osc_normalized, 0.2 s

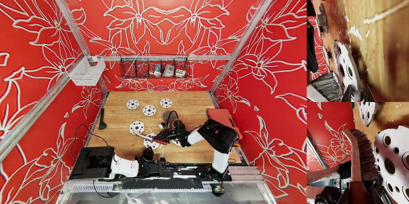R 194 50 86, -18 97 -19, -10 -21 -97, 30. L 143 94 29, 81 -16 -57, -55 12 -82, 14. Camera -60 64 791, 64 1 -76, 0 -100 -1

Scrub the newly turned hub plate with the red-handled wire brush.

[-0.002, 0.002, -0.016, -0.003, -0.004, -0.004, 1.00, 0.000, 0.000, 0.000, 0.000, 0.000, 0.000, 0.77]
